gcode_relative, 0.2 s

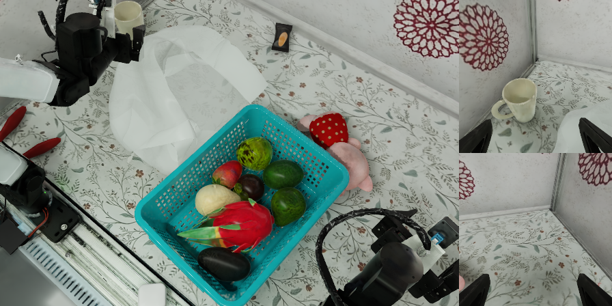R 366 -353 148, 92 -29 -25, -29 -96 2, 93. L 387 398 156, 86 43 -28, 43 -90 -5, 93. Camera 7 -204 795, 38 30 -88, 62 -79 0

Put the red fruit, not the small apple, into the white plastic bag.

T1 G91 G1 X-18.7 Y38.2 Z28.2 A3.0 B3.6 C-1.4 S93.0
T2 G91 G1 X13.9 Y-15.0 Z0.3 A0.4 B10.5 C-4.7 S81.4
